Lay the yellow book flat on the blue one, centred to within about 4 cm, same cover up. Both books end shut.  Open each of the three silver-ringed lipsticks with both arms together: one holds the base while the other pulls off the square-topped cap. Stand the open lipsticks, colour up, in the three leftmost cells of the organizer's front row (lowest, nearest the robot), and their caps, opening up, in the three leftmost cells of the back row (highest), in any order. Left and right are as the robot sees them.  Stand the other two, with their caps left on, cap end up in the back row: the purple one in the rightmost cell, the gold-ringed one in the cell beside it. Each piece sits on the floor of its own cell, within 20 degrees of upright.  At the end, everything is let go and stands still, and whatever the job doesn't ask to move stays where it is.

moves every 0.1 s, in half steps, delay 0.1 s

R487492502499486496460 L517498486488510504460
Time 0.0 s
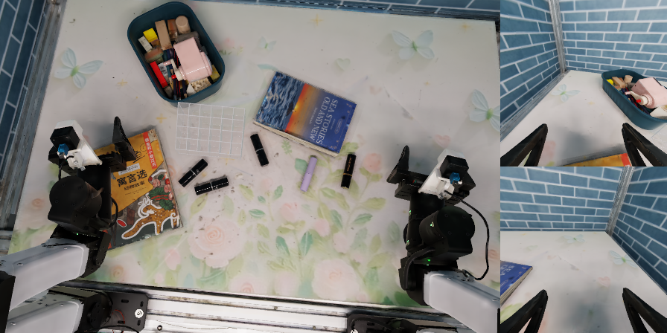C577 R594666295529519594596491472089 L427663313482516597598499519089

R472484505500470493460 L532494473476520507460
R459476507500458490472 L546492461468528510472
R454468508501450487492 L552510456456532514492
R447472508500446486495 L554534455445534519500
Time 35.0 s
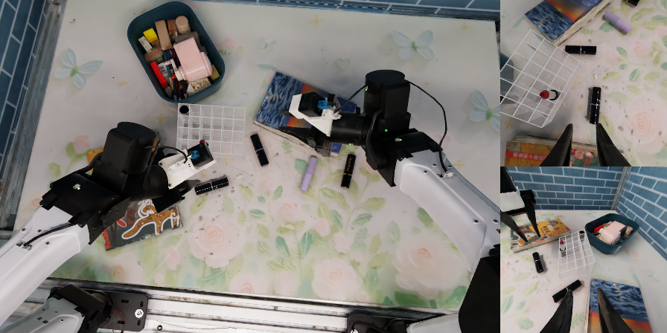C577 R524656310412538529528490596027 L477672286549583526540506408027

R561436472534500503500 L498518480486508525500
R569442466534500503500 L502520479485510527500
R559442473531500503500 L501516484489508522500
R549444476528498502500 L498520487489508520500
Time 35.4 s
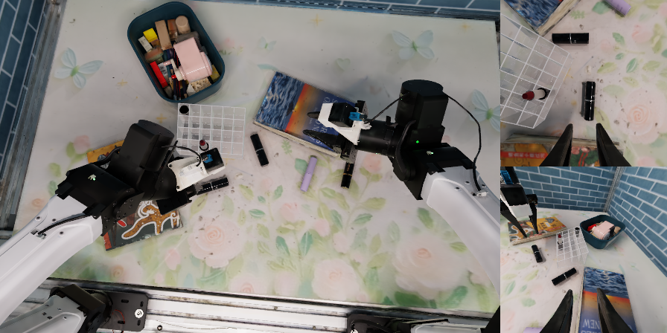C577 R533654307413536535531483594027 L478675283541589520535504407027

R538448474526496502500 L496522491491506518500
R535454473524496503500 L498524494490506517500
R532454476524498503500 L499520496493506515500
R524456478523496501500 L499514498494504512500
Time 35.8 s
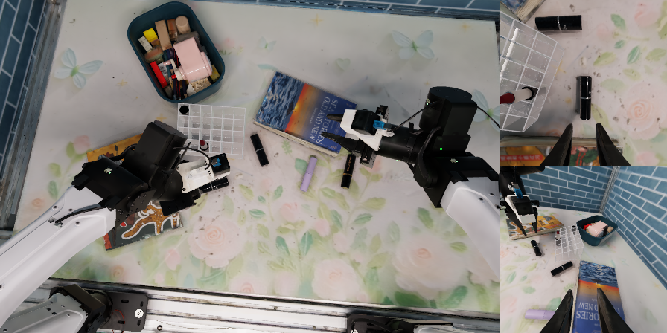C577 R541652305414534538532479592027 L477679282533593514532503405027

R518456480521496502500 L500510497495504511500
R515456483521496502500 L502508499496504508500
R515458483521496502500 L503508498496504508500
R515458483520496501500 L503508498496504508500
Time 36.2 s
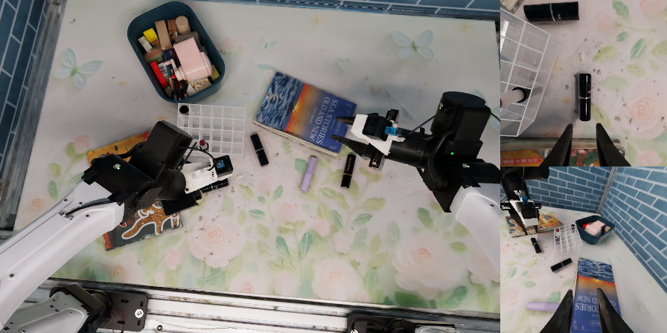C577 R544651304415533540533476591027 L476682281530595512530503405027

R515458483520496501500 L503508498496504508500
R510458483518496502500 L503504498496502505500
R504460485518496502500
R500462486517496503500
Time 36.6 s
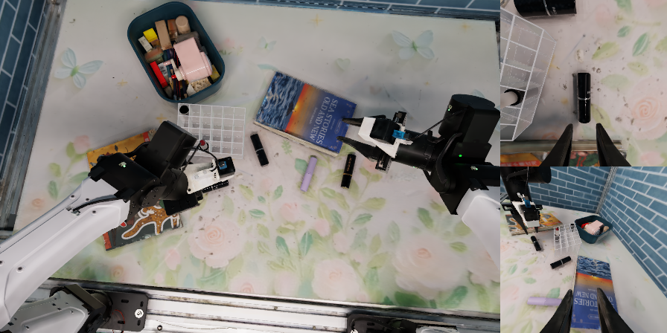C577 R547650303415533541534474591027 L476683281527596511529502404027

R499462488517496503500
R498462490517496503500
R499460491517496503500
R498464494516496501500
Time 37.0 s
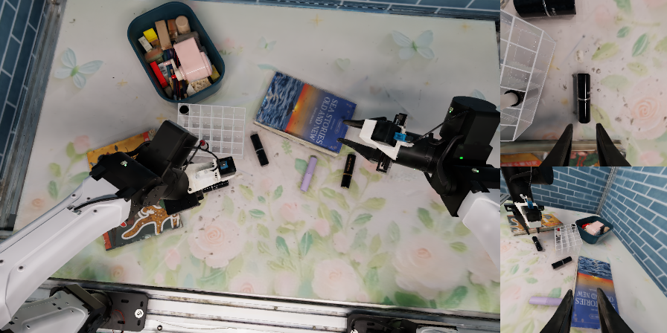C577 R547649302414532541533474591027 L477683281527596510529502404027

R499476498513498501500
R500490500507498500500
hold
hold
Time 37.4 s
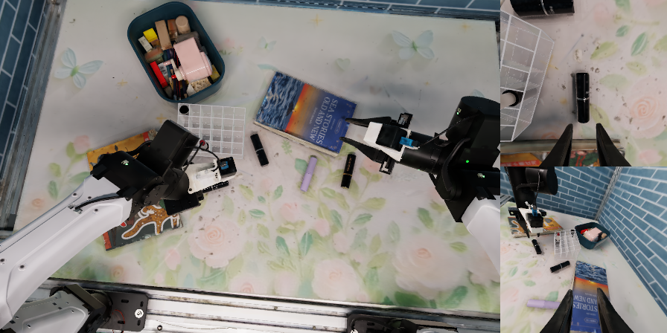C577 R546645301414529541532468589027 L477683281526596509529501404027

hold
hold
L504506502496500515509
L507514503490498531509
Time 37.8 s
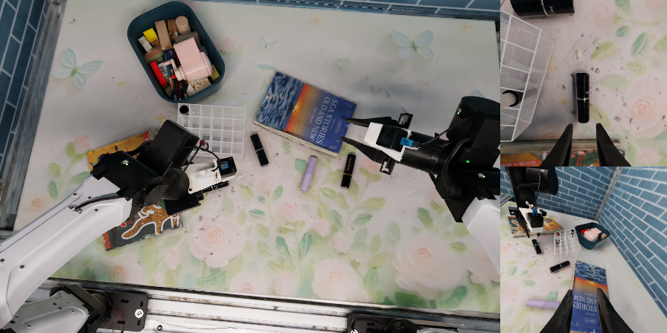C577 R547645301413529541532468589027 L477683281526596509528502404028

L509520503486498544505
L499524498484494550500
L487526492484492555500
L480524489483490556500
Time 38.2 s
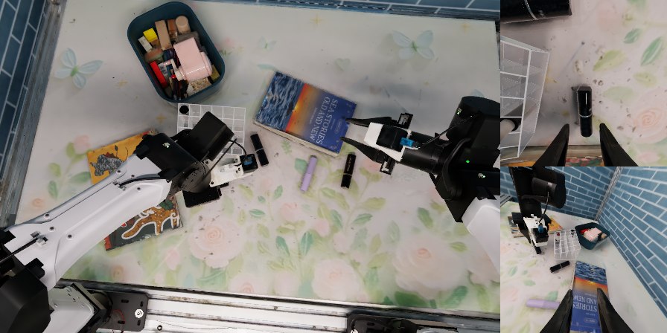C577 R547645301413529541532468589027 L482685284508600504526502403035

L474516487486492544500
L469514487490492534500
L467512484491492528500
L475516488491494526500
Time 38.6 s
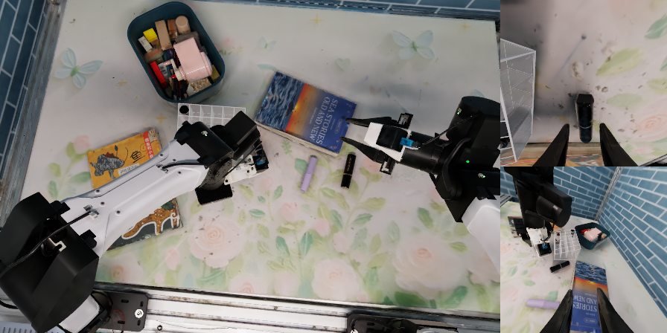C577 R547645301413529541532468589027 L482688283490599499527502404035

L480518489492496523500
L482520488492496523500
L480512489494496519500
L483506490496496515500
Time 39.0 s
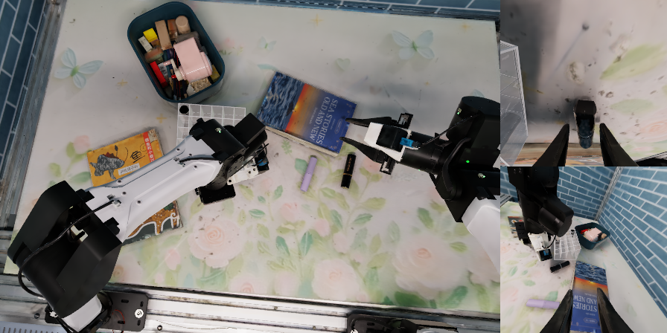C577 R547645301413529541532468589027 L481691283481598496528501404035

L482502488495496511500
L484500491497498509500
L484500491497498507500
L484502491497498507500
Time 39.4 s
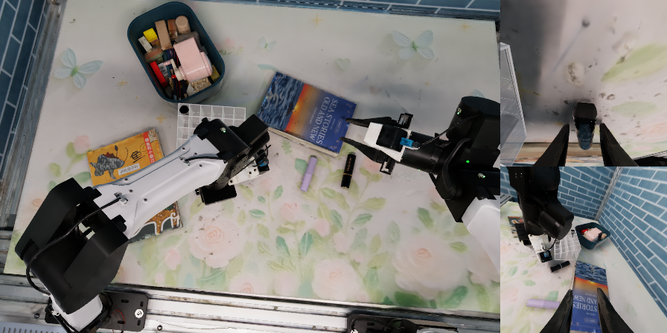C577 R547645301413529541532468589027 L481692283478598495528502404035

L487502492497498507500
L490502492496498505500
L491502494
L495502496
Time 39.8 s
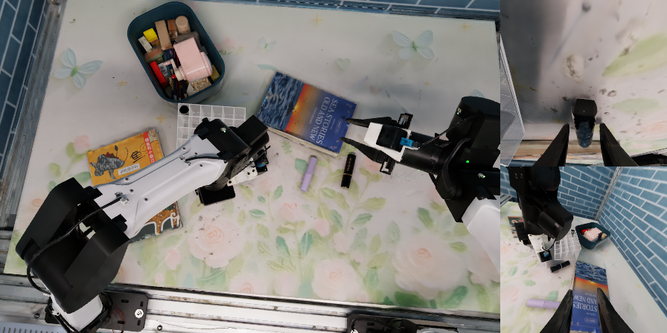C577 R547645301413529541532468589027 L479692282476597494529501404035

hold
hold
hold
R500500503500502500523 L500502500500500500494
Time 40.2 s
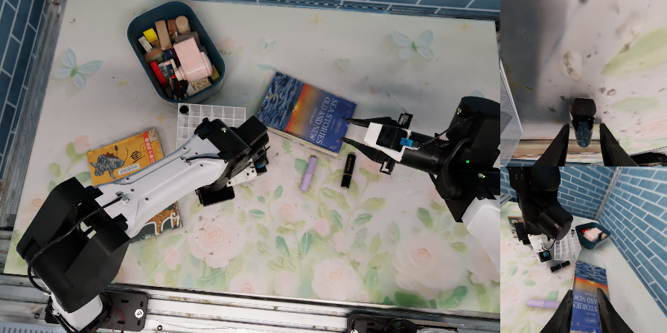C577 R547645301413529541532468589027 L479691282476597494529501404035

R500500503500502500523 L499502498500500500494
R500500503500500500512 L499502498500500500488
L499502498500500500488
L499502498500500500488
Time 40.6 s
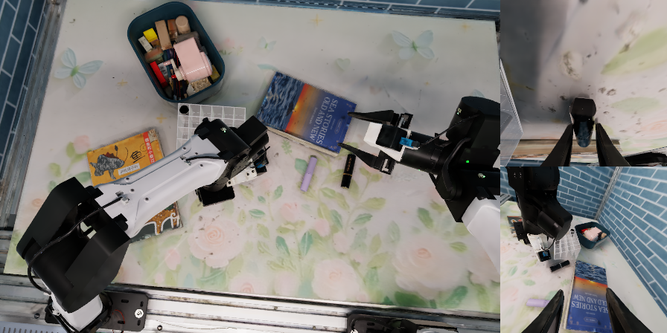C577 R547646301414529541532468589049 L479691282476597494529501404020

L499502498500500500489
L500502500500500500494
L500502500500500500494
L500472500503500491494
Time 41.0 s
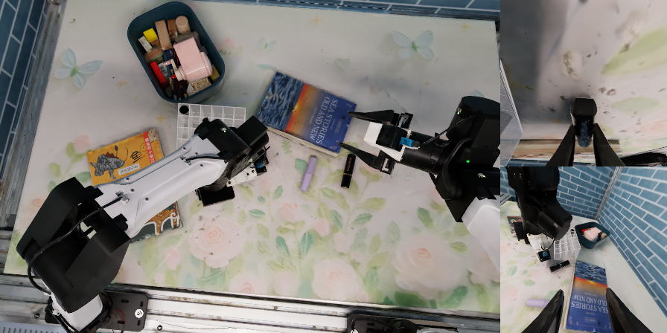C577 R547645301414529541532468589049 L479692282476597494529501404019

L498442501506498481504
L501414502508498473500
L508416509509500472500
R489500498510494500500 L517414510504494463500
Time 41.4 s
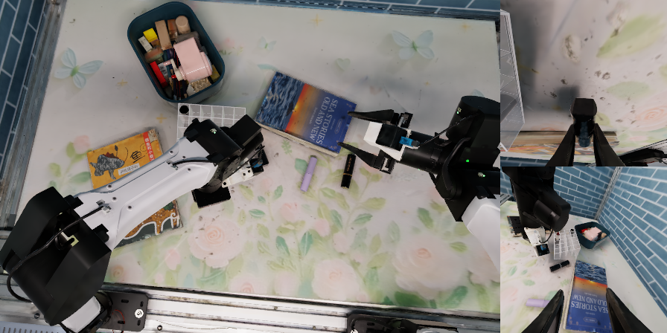C577 R547646301414529541532468589049 L478686281481598496531502405019

R479500498520490501500 L521420505494490460500
R473502499529486499500 L525426504487484453500
R467506494533482499500 L535424508485480450500
R464510491534480500500 L545428508482478447500
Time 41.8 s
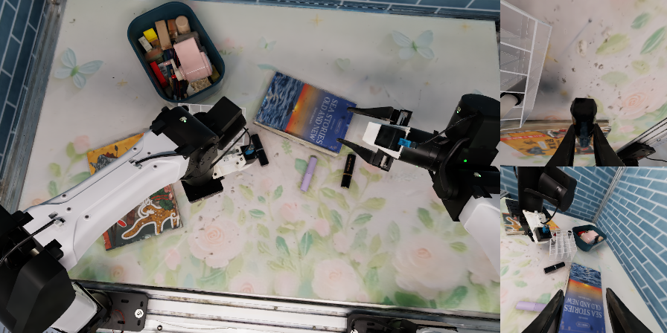C577 R545645303413526542530460586049 L479678282496600491538493408019

R466508490536480499500 L549434507482478447500
R468506488539480500500 L549438507481476448500
R466504490539480500500 L549440507480474446500
R466504490539480500500 L551438511480472446500
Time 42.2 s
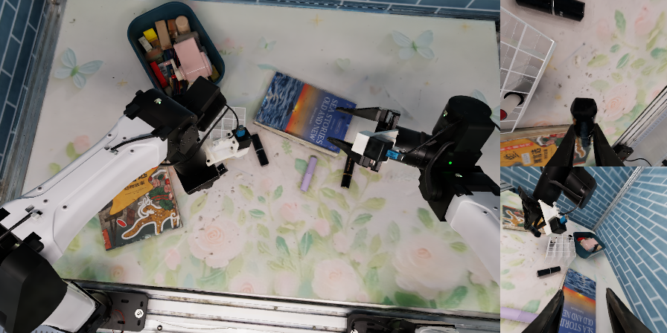C577 R541645304410519539523446581049 L482674282517597481547475415019

R466506490539480500500 L552438512480472446500
R468506488539480500500 L555438516481472445500
R468506486539482497500 L554438518481472445500
R468506486539482497500 L553440519481470445500
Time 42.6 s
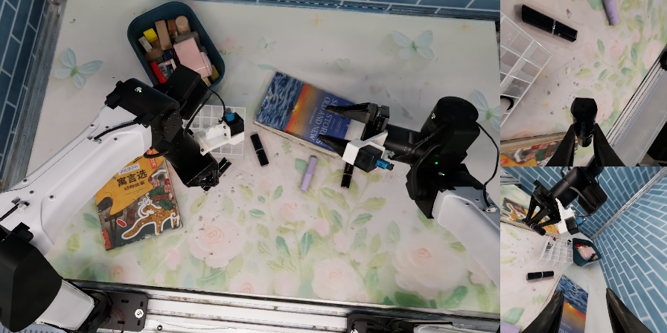C577 R537645304407513534517432571049 L487669283539588473552455428019

R468506486538482498500 L551442518480470446500
R469510487538482498500 L549446515480470446500
R469510487538482498500 L547442516481472445500
R468506488539482500500 L547438518483472444500
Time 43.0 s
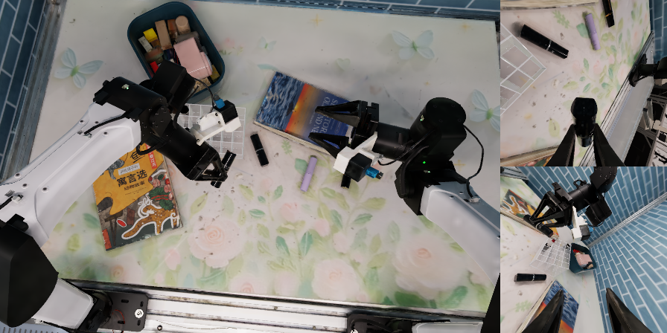C577 R533646304404508528511420559049 L492667284559575470553436444019

R469504490540482499500 L548430523484470443500
R470500492540482499500 L546426524486470441500
R469496495543482499500 L544422525486470441500
R469494495543482499500 L544420528486470441500
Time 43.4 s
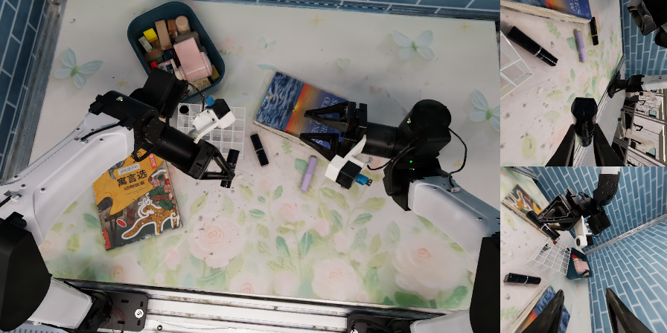C577 R528648304402504521506411546049 L496664284576558472548420464019

R468496493543484499500 L543418531488472440500
R465498492540484499500 L544414532491472441500
R465498492540484499500 L543410534492474440500
R460500491540484499500 L543404534495474440500
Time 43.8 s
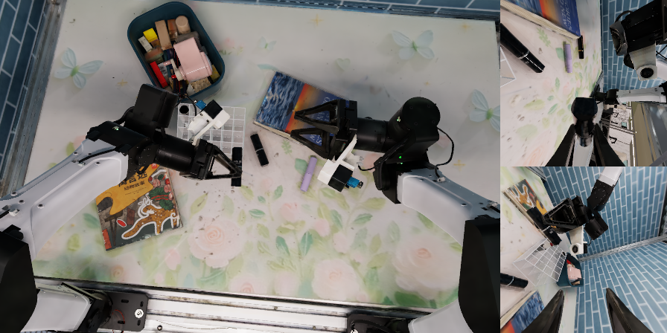C577 R524647304401501513503404529049 L500663284590539480537408485019

R456502489540484499500 L542398536497476439500
R443504484539484500500 L542392532498474438500
R436502481536486499500 L540392526499476440500
R447504483529490499500 L534404518501480446500
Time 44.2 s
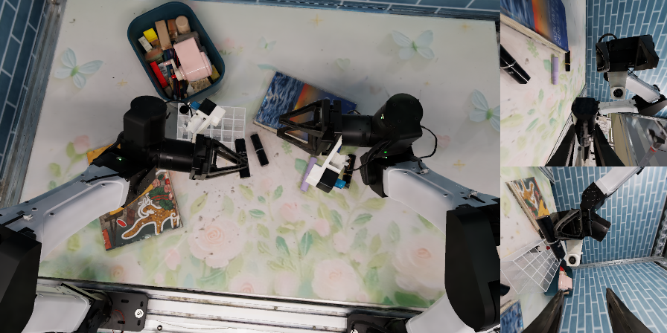C577 R517647302400499504501401511049 L504658288597522491522402500019

R458502485519496499500 L524418513505486458500
R466504490510502500500 L515422511512490465500
R476506497504504499500 L510424510519494475500
R475504496 L507438507521498481500
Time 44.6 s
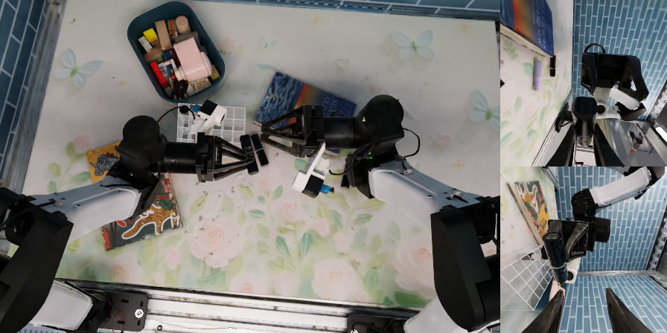C577 R510646299400499498501400501049 L507654290600508498508401508019

R476506497 L504452502520500486500
R475506496 L506460501519500489500
R481504497 L504466499518502490500
R483504500 L504470499517502493500
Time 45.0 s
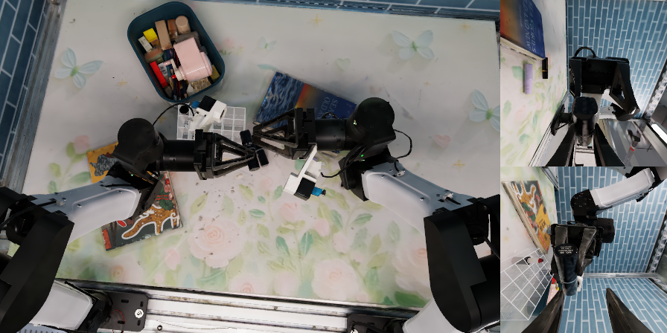C577 R506646298400499498501400500049 L507650290600504499504400506019

R481504497 L503476500514502493500
R479504495 L501480502511500495500
R479504495 L501484502508500497500
R483504497 L501492502
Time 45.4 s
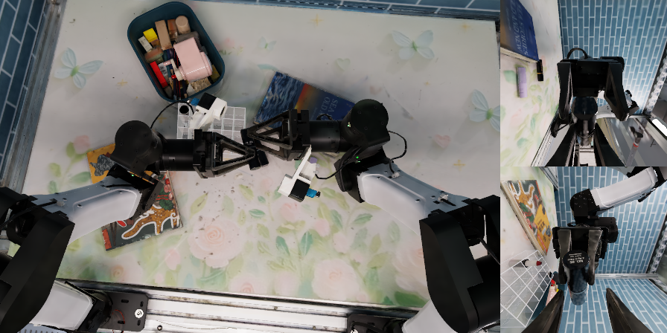C577 R504646298400499498501400500049 L508648290600501499502400501019

R490504500 L501494502
R494504502 L501494502
R496504501 L501494502
R496504501 L500496500
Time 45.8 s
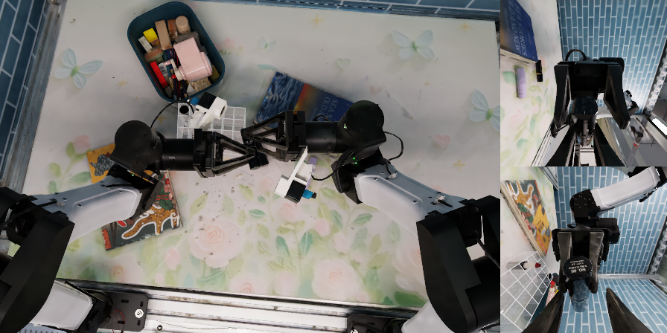C577 R503646297400499498501400500049 L508648290600501499501400500019

R496504501
R497502500
hold
hold
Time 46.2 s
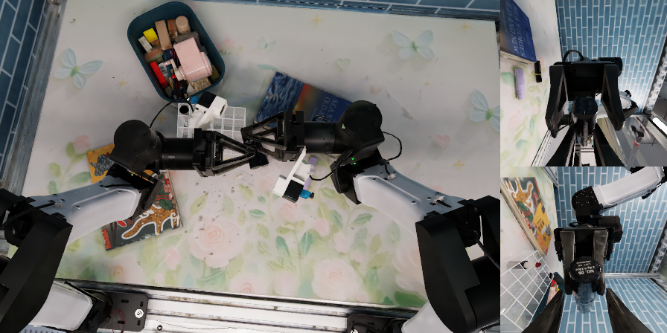C577 R502647298400499500501400500049 L508647290600501499501400499019

R501498494
R501498494
R501496494
R500492497
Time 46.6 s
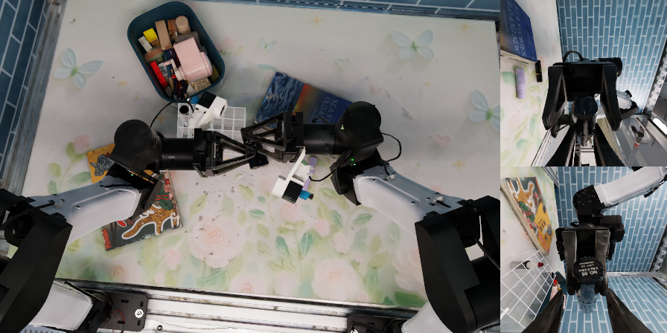C577 R502648298400500500500400501049 L508647290600501499501400500019

R500492497
R500496497
hold
hold
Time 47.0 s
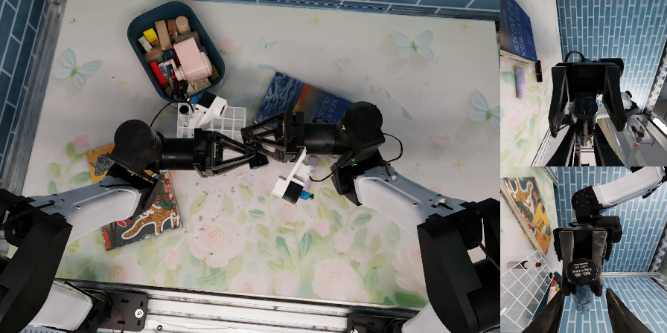C577 R502647298400500500500400501049 L508647290600501499501400500019

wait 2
R500500500501500502495
R500500500501500502495
R500500500501500502490
R498502501498500501490
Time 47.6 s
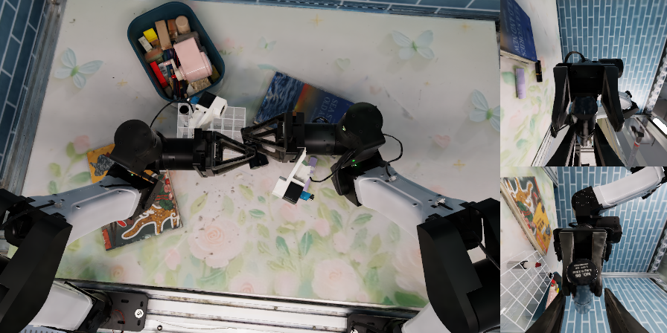C577 R502646297400499500501400500044 L508647290600501499501400500019

R498504501497500500490
R498504501497500500490
R501506502497500500490
R501504502497500500490
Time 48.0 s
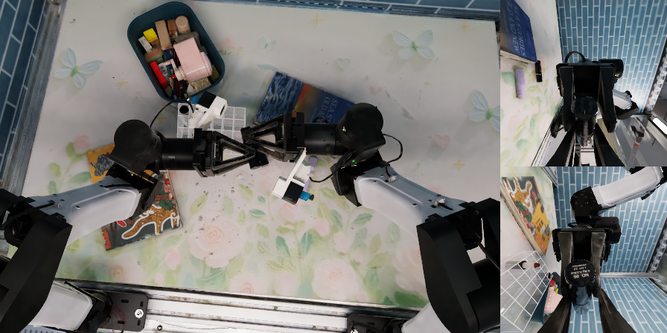C577 R502646297400499500501400500029 L508647290600501499501400499019

R501504502497500500490
R500504503500500500490 L501506502
R500504503500500500490 L501508502
R500504503500500500495 L501508502
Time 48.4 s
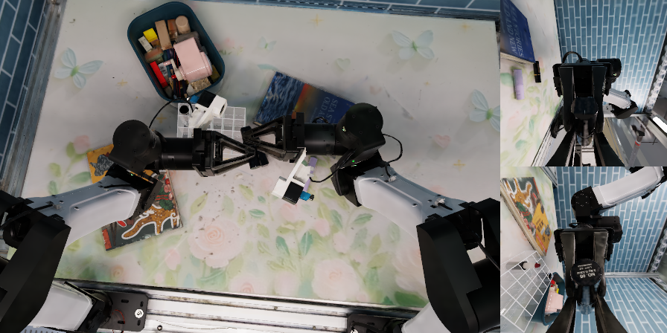C577 R502646297400499500501400500020 L508646290600501499501400498019

R501504502500500500495 L501508502
R497502524500500500495 L505508482
R494500541500500500505 L509506464
R495498542 L511504463
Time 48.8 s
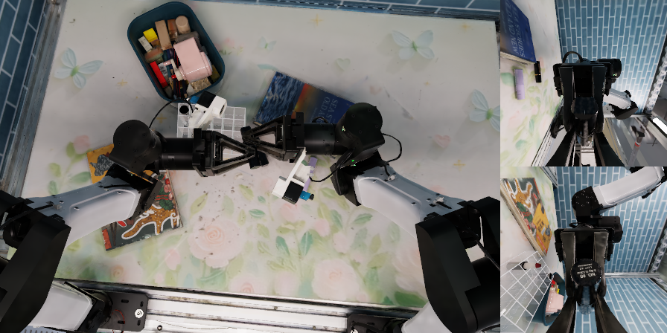C577 R502647298400499499501400501020 L508647290600501501501400499019

R494492551503506500500 L515498448502506499500
R492486559503512500500 L520494435503514498500
R492488566503516500500 L522496426503516498500
R493486573503522500500 L525496417502522499500
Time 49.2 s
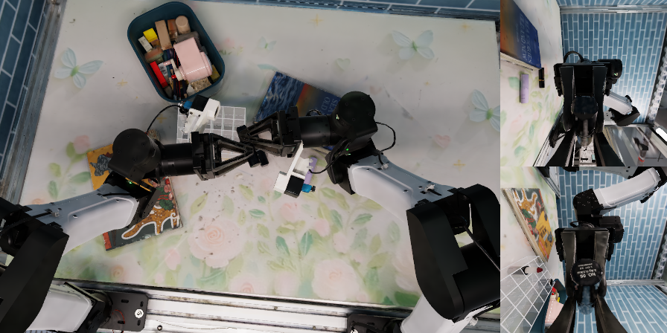C577 R501648298401499489501400502020 L507648292599502511502400501019

R493486578503526500500 L526496411502528499500
R492486583503532500500 L527496406502532499500
R493488588503536500500 L530498399502536499500
R492488591503538500500 L531498391502540499500
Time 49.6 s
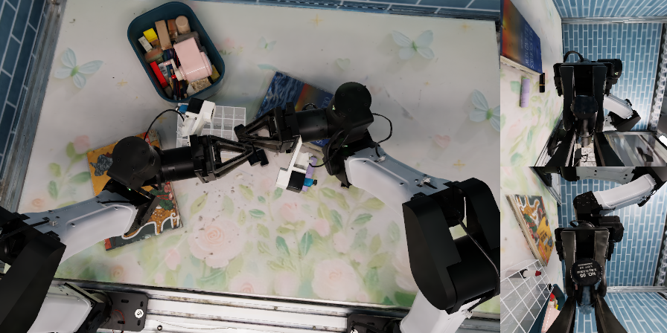C577 R500648300401499485500400502020 L508647290599502515502400501019

R495490574503528500500 L519498416502530499500
R501498543500516500500 L498490470503510498500
R502504528499510498500 L494486487505504497500
R503506518497506500500 L494486492505502497500
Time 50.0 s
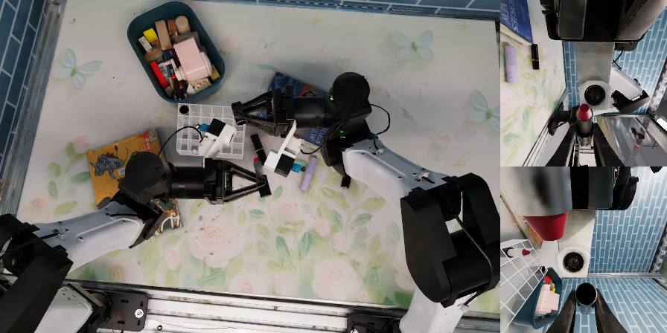C577 R498646309400499497501400500020 L512649278600503500503400502019

R503502515 L493490493
R503500515 L493490493
R503498515 L493490493
R504498512 L495490493
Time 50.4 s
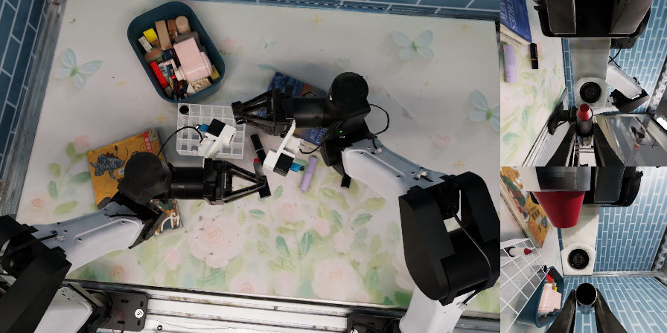C577 R498647309400499498501400501020 L512648277600502499502400501019

R504500509 L498492497
R503502505 L499494498
R502502503
hold
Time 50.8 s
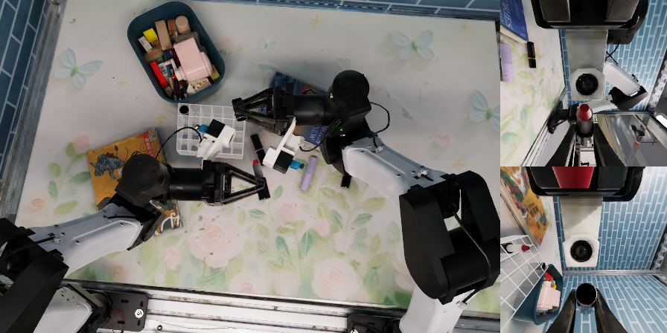C577 R498646311400499499501400500020 L512647276600501498501400500019

hold
hold
hold
R525500507489504498500 L471502496512496506500
R550502516475506496500 L441506492522492511500
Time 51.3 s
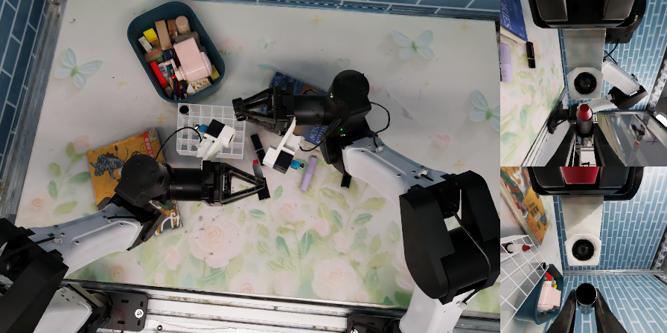C577 R499646311400499500501400501020 L511647276600501498501400499019

R557502516471506496500 L432506494525492514500
R540498509463506496500 L436520503531492520500
R513492498458504495500 L444536510533492526500
R487490492452502497500 L443550520535490529500
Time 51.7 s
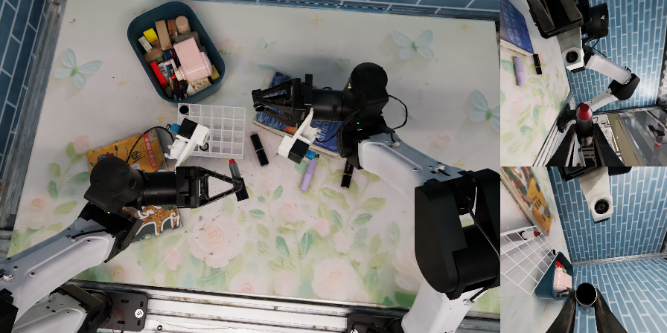C577 R507650317400502507499401517020 L501644276600505505506402482019

R470484492451504495500 L446554523537492533500
R458478495452506497500 L448556527537492533500
R452476497452506497500 L451552527539492531500
R453476499449508497500 L451542531543494531500
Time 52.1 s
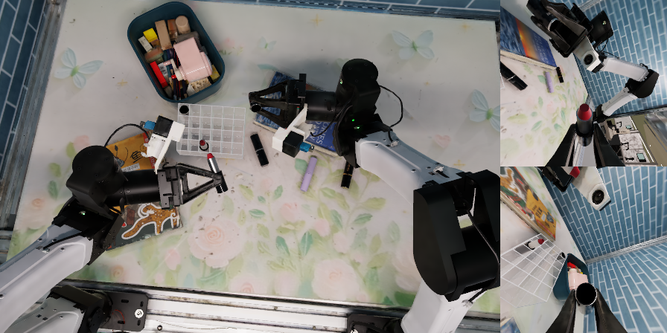C577 R504653318401508510497410542020 L492650280598516515520409464019

R456478499449510497500 L452536536545492530500
R457482501448510495500 L451530541548492530500
R456486499446510496500 L451526541549490529500
R456486499446510496500 L450524544551490531500
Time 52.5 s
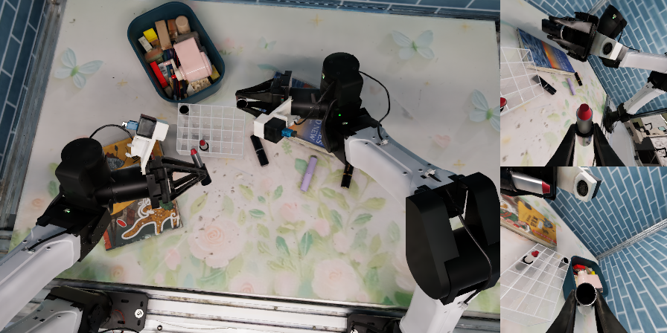C577 R498653319402513513498424564020 L484655285594524524534422447019

R456494499446510496500 L450522544552490529500
R456502499443510496500 L450524544551490531500
R454508500443510496500 L449524543549490529500
R451520500441510495500 L455530541548490530500
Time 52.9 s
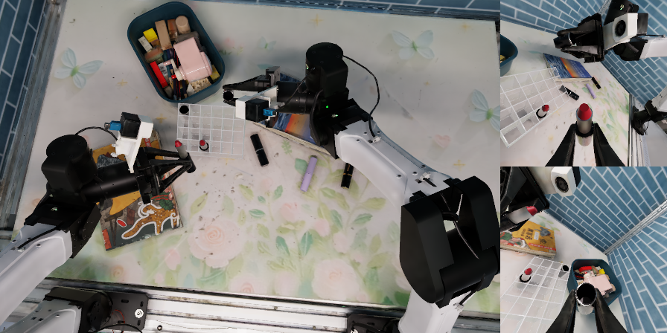C577 R492651321403518515501441581020 L476658292589528536546444431019

R450530498439508493500 L461536542547490528500
R447532498439508493500 L475540542547490528500
R444532497439508493500 L488540545549488529500
R442532494442508494500 L506534547550488526500
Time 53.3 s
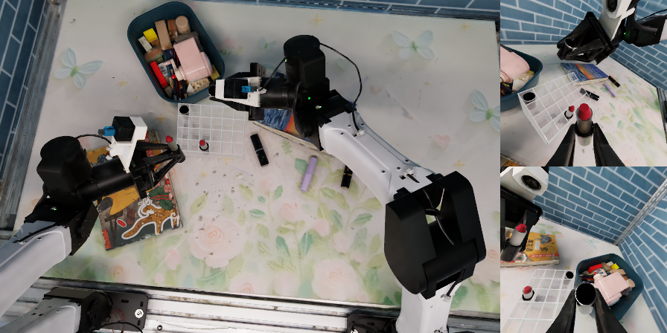C577 R484654324405526514506469595020 L471664298582530549556469423019

R443532491448508495500 L518526546548488523500
R449532487455506495500 L522518543543490519500
R465522488469504497500 L512506535532490514500
R475520488480502499500 L505508528524490510500
